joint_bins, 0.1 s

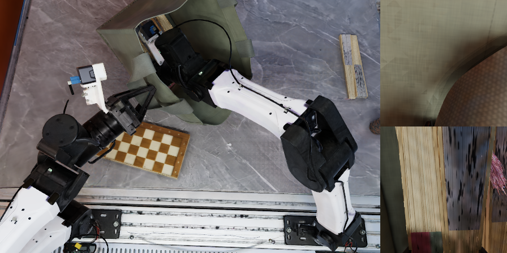R joints 48 124 95 -11 1 4, 404 131 110, 53 55 -64, 70 -72 -4, 50. L joints -26 43 22 19 18 -50, 256 119 252, 72 -70 -2, -43 -47 77, 18. Camera -2 22 817, 31 2 -95, 3 -100 -1

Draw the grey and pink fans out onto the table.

128 128 128 128 128 128 19 128 128 128 128 128 128 0
